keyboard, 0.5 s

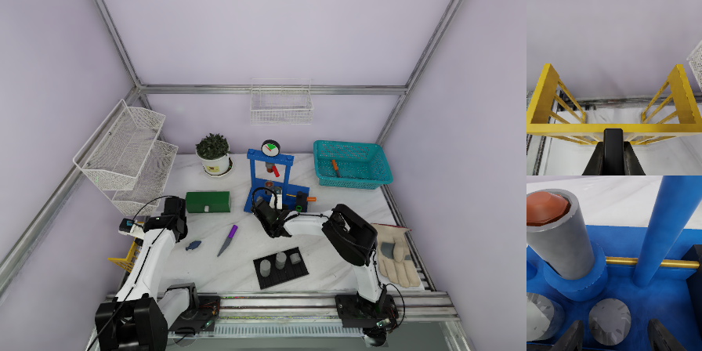R 60 818 498, 12 56 82, 99 0 -15, 55. L -405 708 287, -82 57 4, 5 0 100, 14. Camera 869, 0 77 63, 100 0 0

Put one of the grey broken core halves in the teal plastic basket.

R> d1 f5 w7 x1 L> x14
